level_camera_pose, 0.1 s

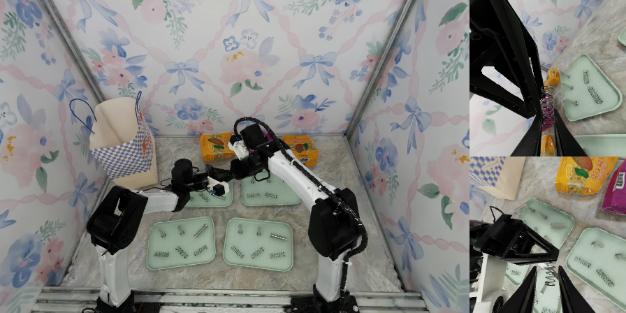R -21 692 506, -50 82 28, 80 32 51, 32. L -37 725 522, 94 11 32, 7 86 -51, 16. Camera 878, -3 76 64, 100 3 0
R495673376450582528580532551032 L491681381594511532507586449016

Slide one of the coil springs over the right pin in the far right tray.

R495673378451583526581532550033 L491681381594511532521554418000
